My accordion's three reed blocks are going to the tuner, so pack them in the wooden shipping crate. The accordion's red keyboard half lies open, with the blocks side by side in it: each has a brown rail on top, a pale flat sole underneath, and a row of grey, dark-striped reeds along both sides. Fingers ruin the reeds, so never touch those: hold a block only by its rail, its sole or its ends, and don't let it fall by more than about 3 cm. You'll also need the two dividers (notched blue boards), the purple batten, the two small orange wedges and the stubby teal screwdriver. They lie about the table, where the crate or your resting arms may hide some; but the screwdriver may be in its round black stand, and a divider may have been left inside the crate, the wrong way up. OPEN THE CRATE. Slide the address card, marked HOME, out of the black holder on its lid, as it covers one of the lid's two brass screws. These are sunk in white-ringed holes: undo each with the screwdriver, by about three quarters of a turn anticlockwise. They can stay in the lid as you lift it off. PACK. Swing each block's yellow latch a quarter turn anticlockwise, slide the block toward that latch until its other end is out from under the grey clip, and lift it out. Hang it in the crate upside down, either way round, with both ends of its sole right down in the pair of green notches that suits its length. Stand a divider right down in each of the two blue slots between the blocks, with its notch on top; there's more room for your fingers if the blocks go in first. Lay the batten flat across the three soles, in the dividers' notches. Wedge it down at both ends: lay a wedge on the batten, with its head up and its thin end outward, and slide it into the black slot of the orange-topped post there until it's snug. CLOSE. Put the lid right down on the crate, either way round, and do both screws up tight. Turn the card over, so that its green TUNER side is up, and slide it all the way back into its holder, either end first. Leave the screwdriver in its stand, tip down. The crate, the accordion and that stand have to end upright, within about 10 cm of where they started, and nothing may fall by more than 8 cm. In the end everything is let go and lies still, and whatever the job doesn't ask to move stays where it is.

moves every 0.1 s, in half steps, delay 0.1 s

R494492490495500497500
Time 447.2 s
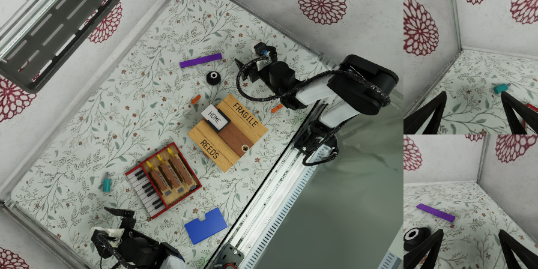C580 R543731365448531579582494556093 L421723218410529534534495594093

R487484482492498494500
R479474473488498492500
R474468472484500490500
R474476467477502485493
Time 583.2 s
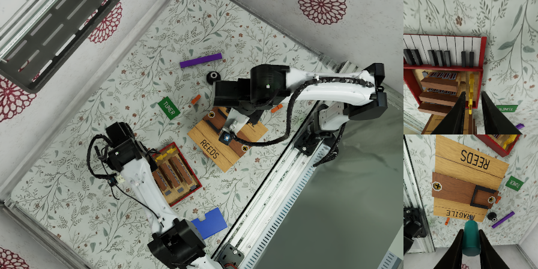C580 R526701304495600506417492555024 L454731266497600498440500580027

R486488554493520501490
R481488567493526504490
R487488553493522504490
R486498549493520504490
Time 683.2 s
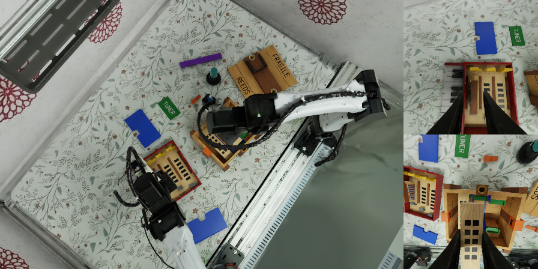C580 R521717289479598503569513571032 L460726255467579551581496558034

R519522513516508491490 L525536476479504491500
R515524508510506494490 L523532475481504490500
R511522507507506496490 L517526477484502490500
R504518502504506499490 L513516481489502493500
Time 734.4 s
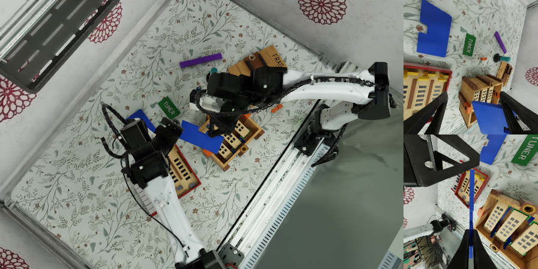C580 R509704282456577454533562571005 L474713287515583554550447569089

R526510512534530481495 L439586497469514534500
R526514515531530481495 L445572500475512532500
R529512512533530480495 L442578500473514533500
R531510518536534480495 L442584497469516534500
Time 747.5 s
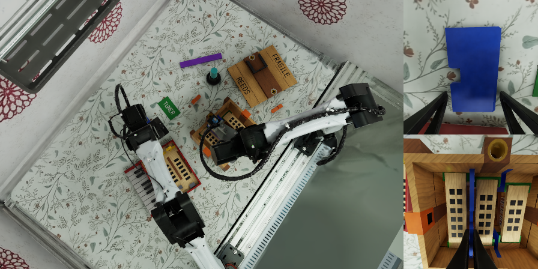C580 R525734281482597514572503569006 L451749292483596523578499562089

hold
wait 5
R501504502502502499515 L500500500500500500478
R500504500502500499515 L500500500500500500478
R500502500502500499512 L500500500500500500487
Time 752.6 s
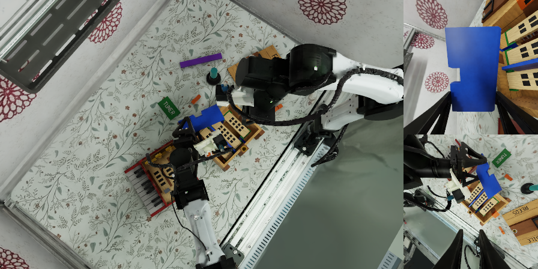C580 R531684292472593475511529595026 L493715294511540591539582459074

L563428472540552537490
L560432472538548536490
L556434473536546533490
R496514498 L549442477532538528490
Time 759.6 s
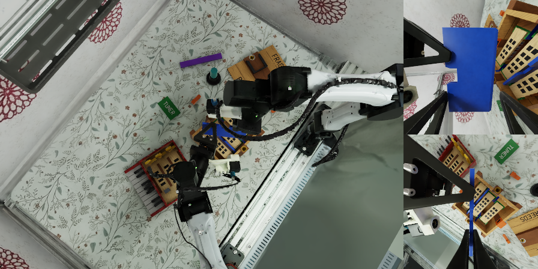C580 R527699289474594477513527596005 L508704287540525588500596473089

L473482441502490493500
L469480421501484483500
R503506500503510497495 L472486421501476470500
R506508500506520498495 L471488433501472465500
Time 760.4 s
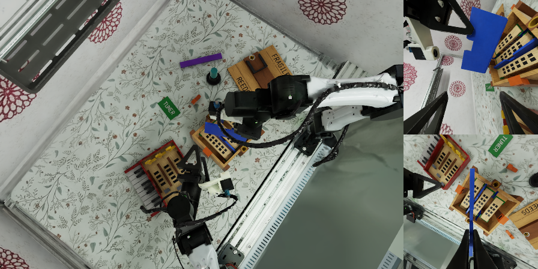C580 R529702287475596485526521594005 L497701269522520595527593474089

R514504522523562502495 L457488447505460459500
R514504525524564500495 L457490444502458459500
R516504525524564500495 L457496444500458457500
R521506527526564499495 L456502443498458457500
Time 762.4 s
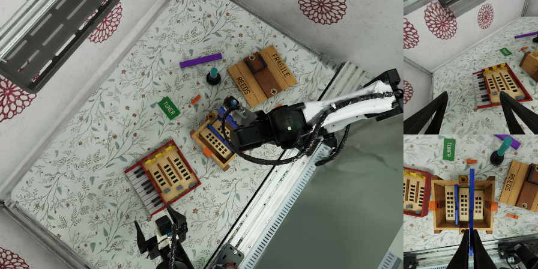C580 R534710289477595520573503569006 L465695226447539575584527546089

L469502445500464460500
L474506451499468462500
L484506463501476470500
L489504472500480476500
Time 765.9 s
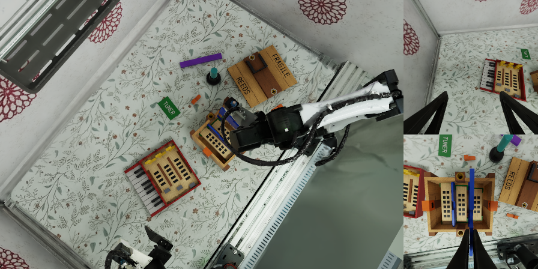C580 R535713289479596521573501569005 L455695210441562553566498575089

R501498492
R501498492
R499498493
R500496494
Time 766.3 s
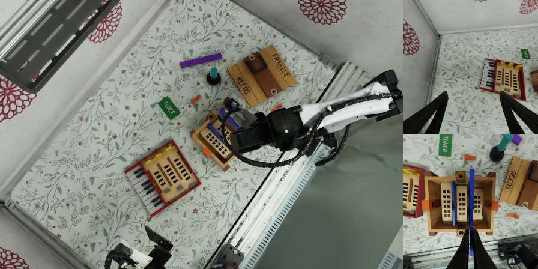C580 R535714289479595521573501569005 L455695210441562553566498575089

R500496494
R500496494
R500496494
R500496494
R500496494
R500496494
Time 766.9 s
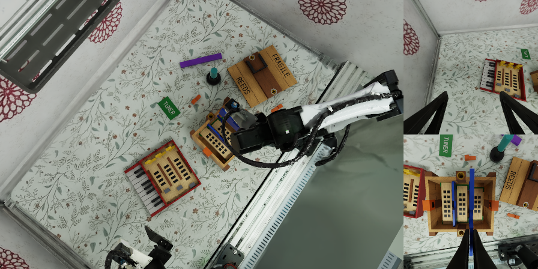C580 R535713288478595521573502569005 L455695210441562553566498575089

R500498497
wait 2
R500502497497498497495
R499502498495498497495
R497504500493498495495
R496504501493500492495
R496506498492498491495
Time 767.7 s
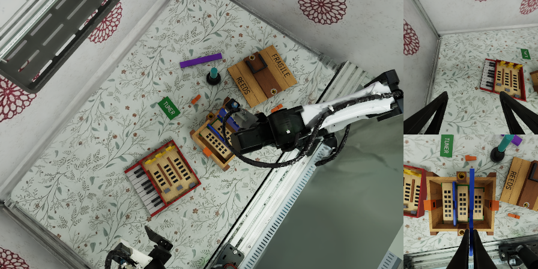C580 R535713288477595520573503568005 L455695210441562553566498575089

R494508500492498491495
R494510500492498491495
R493510501492498491495
R493514501495496491495
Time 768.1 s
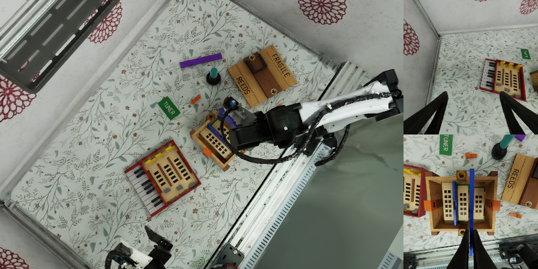C580 R534714289479596517573504568005 L455695210441562553566498575089

R493516501496496493495
R493518501498496494495
R494520502499498496495
R497520503499498493495
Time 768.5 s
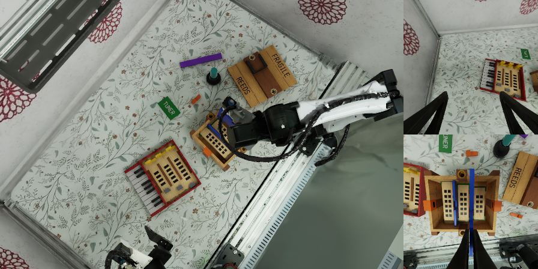C580 R534714289480597515573504568005 L455695210441562553566498575089

R497520503500498494495
R498518504502498493495
R500516503502498493495
R501516504502498493495
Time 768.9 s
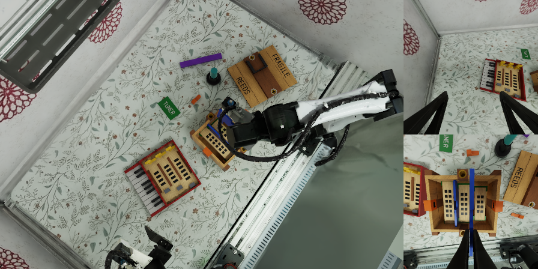C580 R534715288480597515573505568005 L455695210441562553566498575089

R501516504502498493495
R501514504500500494495
R502510506
R504506505
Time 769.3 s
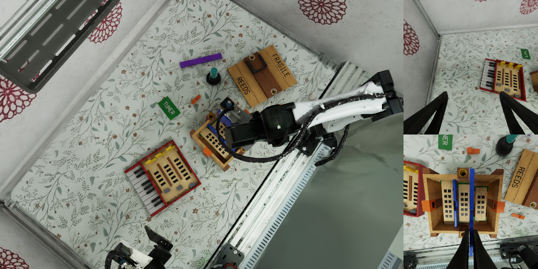C580 R533716288482597514572504569005 L455695210441562553566498575089

R503502503
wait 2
R501502502
R501506502
R503508503
R501510502
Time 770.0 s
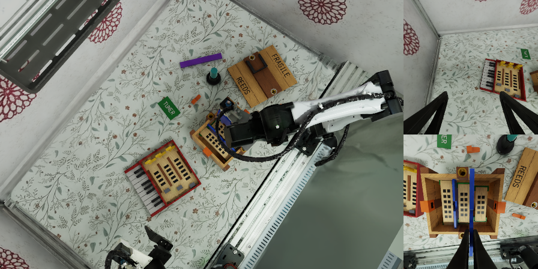C580 R533717288482597514573504569005 L455695210441562553566498575089

R501508502
R500506500
R500506500
R500506500
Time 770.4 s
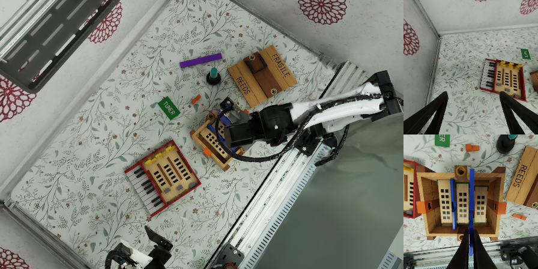C580 R534719289482597514573503569005 L455695210441562553566498575089

R500508500
R500510500
R499510498
R497510500
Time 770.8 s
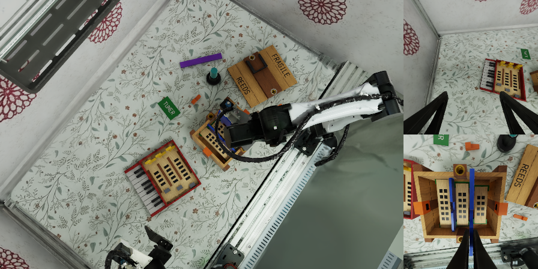C580 R534720289483597514573503569005 L455695210441562553566498575089

R499506498
R499504498
hold
hold
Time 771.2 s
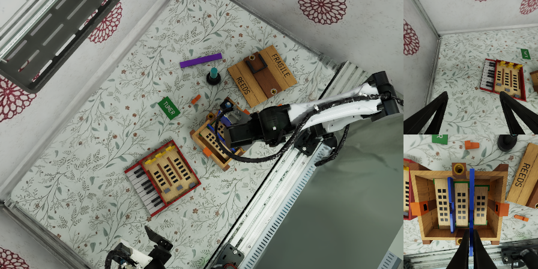C580 R534721289483597514573503569005 L455695210441562553566498575089

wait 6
R500508500
R498516501502500499495
R498526501
R497530500
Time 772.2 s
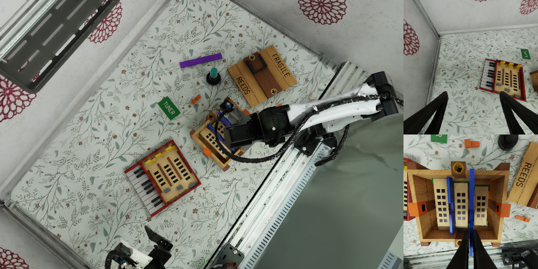C580 R534723289483597514573503569005 L455695210441562553566498575089

R497534500
R496534501
R496524501
R496520501
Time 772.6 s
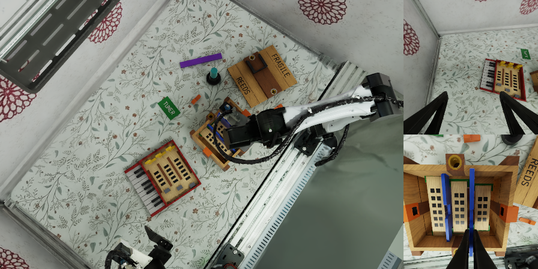C580 R534728289483598514573503569005 L455695210441562553566498575089

R496518501
R497520503
R497516503
R496514501
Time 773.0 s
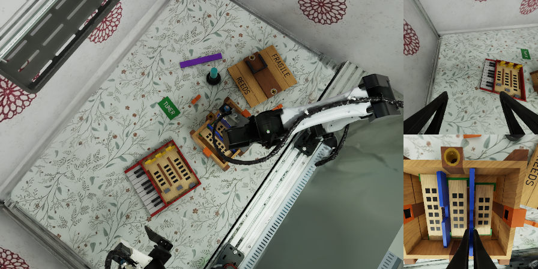C580 R534731289483598514573503569005 L455695210441562553566498575089

R496514501
R497516503
R497518503
R497512503
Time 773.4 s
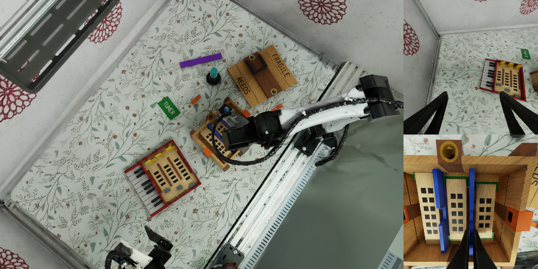C580 R534733289483598514573503569005 L455695210441562553566498575089

R497506503
R497504503
R500504503
R500504503
R500504503
R500504503
R500504503
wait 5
R500502503502500499515
R500502503502500499515
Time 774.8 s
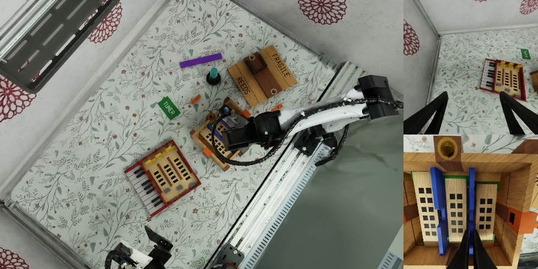C580 R534734289483598514573503569006 L455695210441562553566498575089

R500502500500500500512
R496492498
R496492498
R496492498
R496472498
R497454500
R487430522500492503500
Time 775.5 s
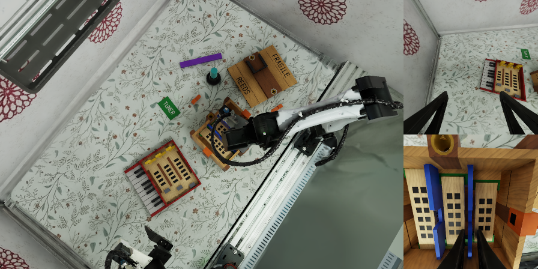C580 R535735289485598515573501569019 L455695210441562553566498575089

R477408541500484506500
R470414563500474506507
R473432573498466504507
R478452561497462500500
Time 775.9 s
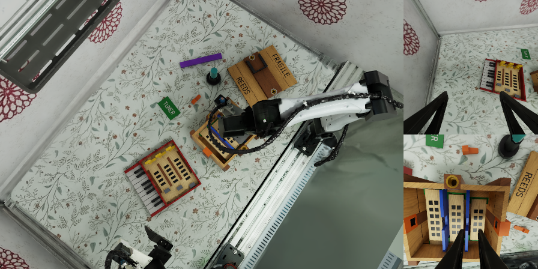C580 R530726297483597515570501572024 L455695210441562553566498575089

R474460559497458500500
R466460558497454503500
R463466558497456503500
R461472562497456503506
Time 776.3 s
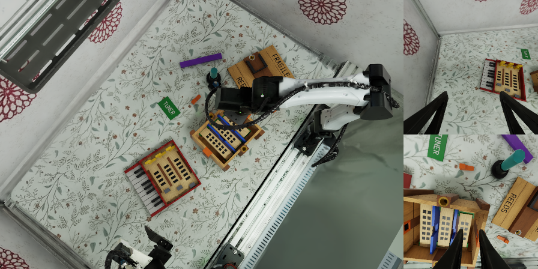C580 R528722310483598513558500581026 L455695210441562553566498575089

R458474562495454504506
R457472563495454504500
R455472567495452507500
R457474566495452507500
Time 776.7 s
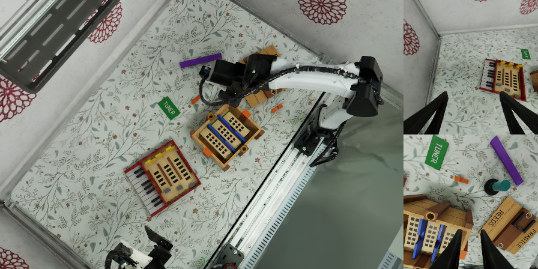C580 R523721324483598510544499590031 L455695210441562553566498575089

R458476568495450507500
R467478541497460505500
R467480541497460505505
R465480546495460507505
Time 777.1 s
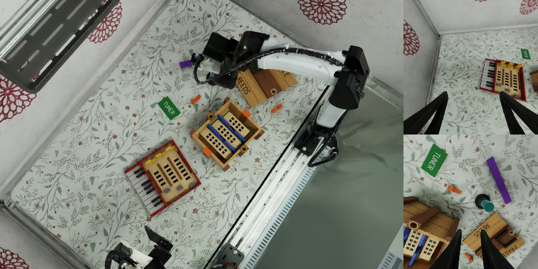C580 R518721336482598506528499596032 L455695210441562553566498575089

R457480563495458507500
R469484550495466507500
R471492546494464505500
R471498543494462505500
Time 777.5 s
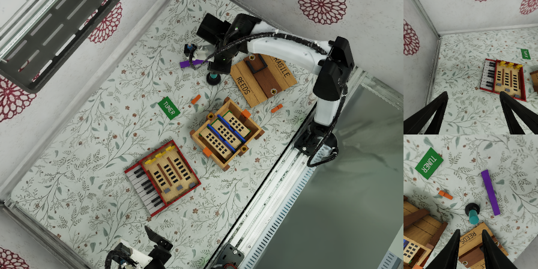C580 R513722348481598503514499599036 L455695210441562553566498575089

R460502558494458508500
R474500543494468505500
R477512538494470505506
R475520532494468505506
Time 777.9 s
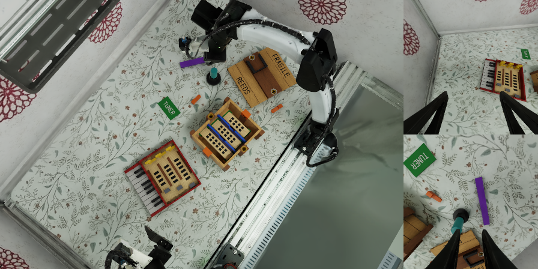C580 R509726358482598500499500600037 L455695210441562553566498575089

R470532542494466508500
R476522531494474508500
R484526521494480508500
R481520511495484510500
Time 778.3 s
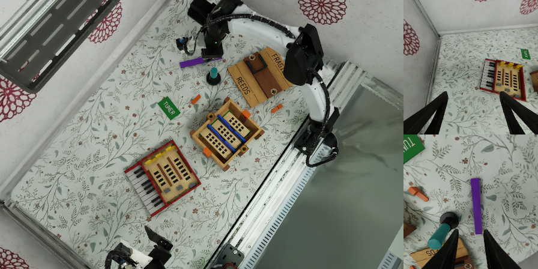C580 R507734365484599496487502599041 L455695210441562553566498575089

R475520511496484511500
R475522514496488511500
R478518514496490511500
R478504511496492514500
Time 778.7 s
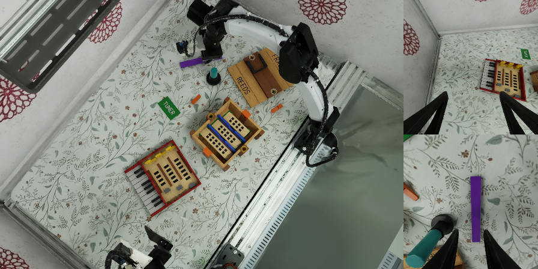C580 R506740367485599495481502598041 L455695210441562553566498575089

R480498507496494514500
R481498503496494511500
R484504500495496510500
R487510498494496508500
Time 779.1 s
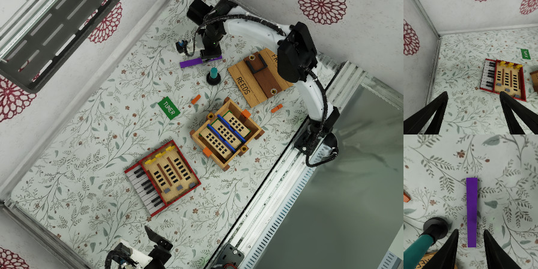C580 R504742369483598496479501598041 L455695210441562553566498575089

R489512496492496507500
R492512497492496507500
R493506495492498507500
R492500494492498507500
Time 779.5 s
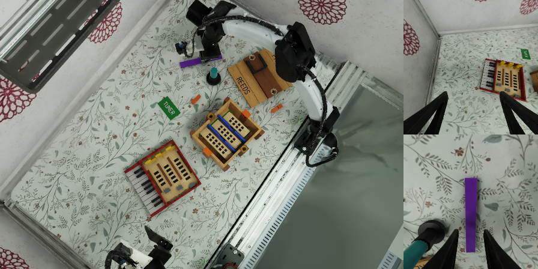C580 R504745369483598496478501598041 L455695210441562553566498575089

R492496494492498507500
R492494494492498507500
R492494494492498507500
R492494494492498507500
R493494495494498505500
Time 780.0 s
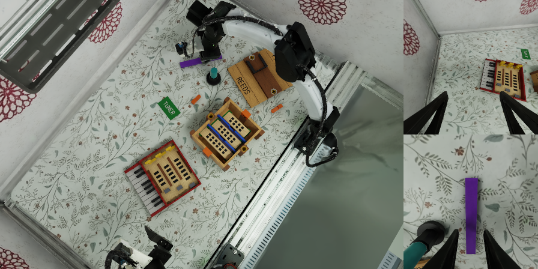C580 R504745369482598495478501598041 L455695210441562553566498575089

R495494497497498505500
R494492500
R496492501
R497492503
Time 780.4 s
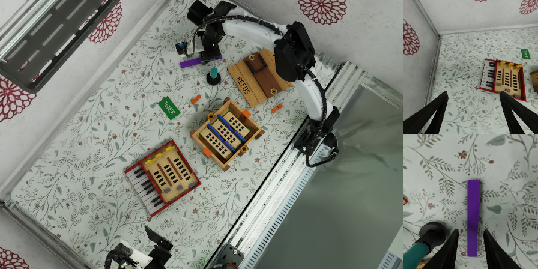C580 R503745368480598492477504597041 L455695210441562553566498575089

R497494503
R498494504
R500494503
R500494503
R498496501
R498496501
R498496501
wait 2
R498508501
R497516503
R498518501
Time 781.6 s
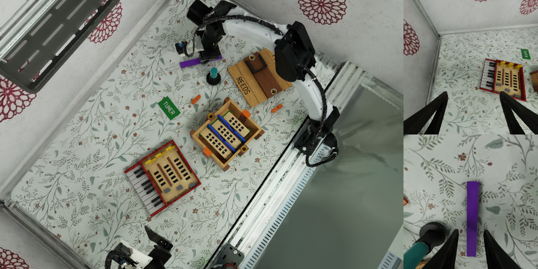C580 R502745368479598492477503597041 L455695210441562553566498575089

R500526500
R503532497
R505538496
R506542495496500495500
